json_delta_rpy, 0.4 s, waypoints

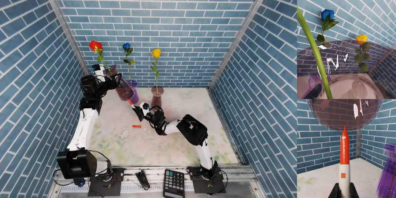R 372 144 190, 50 85 17, 86 -51 0, 14. L 439 243 419, 88 -48 -4, -40 -77 50, 70. Camera -125 65 888, 64 -2 -77, -1 -100 1

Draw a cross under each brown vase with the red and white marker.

{"right": {"position": {"x": -0.7, "y": -1.4, "z": 10.0}, "rotation": {"roll": -1.9, "pitch": 0.9, "yaw": 0.0}, "grip": 0.00}, "left": {"position": {"x": 0.0, "y": 0.0, "z": -3.1}, "rotation": {"roll": -0.1, "pitch": 0.7, "yaw": -0.1}, "grip": 0.31}}
